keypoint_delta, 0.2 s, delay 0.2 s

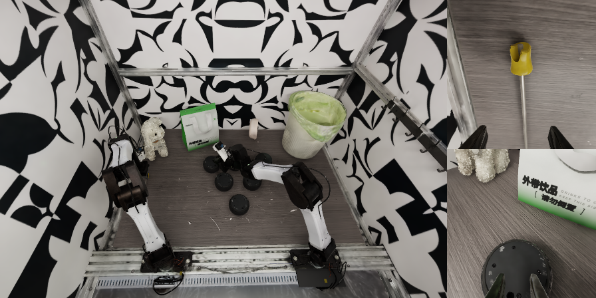R -20 809 581, -71 48 51, 59 0 81, 23. L -391 822 475, 0 100 -7, 100 0 5, 57. Camera 898, 2 78 63, 100 -2 0

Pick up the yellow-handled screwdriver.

R500500500502500503497500496 L501525507475500501525501499
